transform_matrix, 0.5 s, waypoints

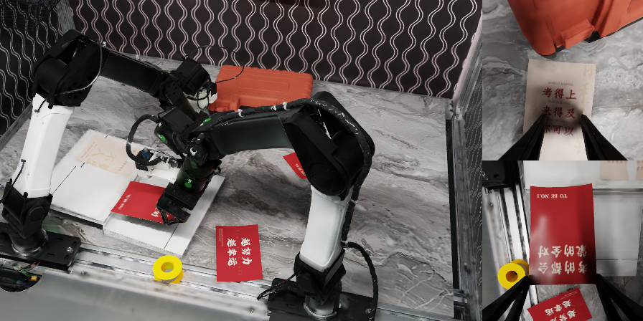R 121 17 94, 5 38 -92, 99 -12 0, 91. L 427 75 19, 41 -14 -90, -38 -92 -3, 51. Camera -569 -286 938, 70 17 -70, 23 -97 0
right matrix: 0.107 0.993 0.049 0.121 0.916 -0.117 0.385 0.017 0.388 0.003 -0.922 0.094; gripper: 0.091
left matrix: 0.831 -0.380 0.406 0.427 -0.355 -0.924 -0.139 0.075 0.429 -0.028 -0.903 0.019; gripper: 0.051

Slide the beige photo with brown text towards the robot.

right matrix: 0.107 0.993 0.048 0.121 0.916 -0.117 0.384 0.017 0.387 0.003 -0.922 0.094; gripper: 0.088
left matrix: 0.795 -0.436 0.421 0.429 -0.383 -0.900 -0.208 0.086 0.469 0.004 -0.883 0.026; gripper: 0.052
